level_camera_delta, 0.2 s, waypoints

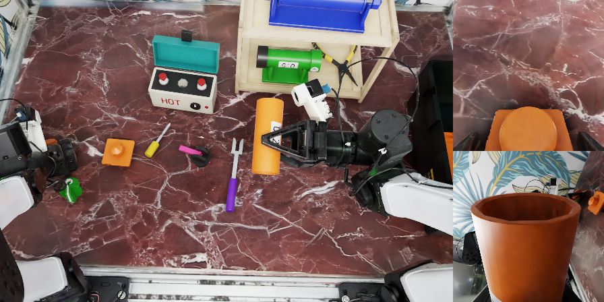R 73 606 283, -100 -2 6, -1 97 25, 46. L -382 797 349, -15 76 63, 97 1 23, 83. Camera 822, 1 91 41, 100 -1 0

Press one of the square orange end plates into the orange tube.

R500500500500500500454 L500497504501500499460
